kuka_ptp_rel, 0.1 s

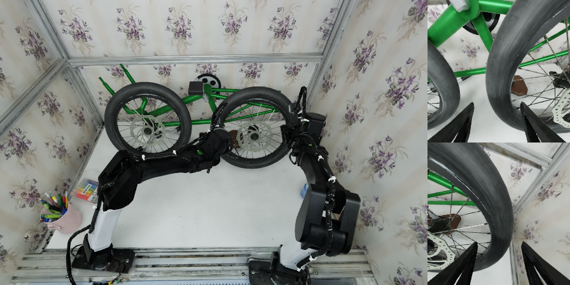R joints -12 90 66 1 -9 -23, 481 -366 265, 93 -1 -37, 11 -95 30, 72. L joints -51 122 95 -3 -46 -21, 456 -55 207, 94 1 -34, 0 -100 -3, 73. Camera -156 -99 840, 67 5 -74, 8 -100 0

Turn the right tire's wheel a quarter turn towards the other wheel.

R: PTP_REL {A1 -0.24, A2 0.11, A3 -0.07, A4 0.14, A5 -0.27, A6 -1.23}
R: GRIP(73.1)
L: PTP_REL {A1 0.02, A2 -0.03, A3 -0.22, A4 0.01, A5 0.18, A6 0.00}
L: GRIP(74.3)
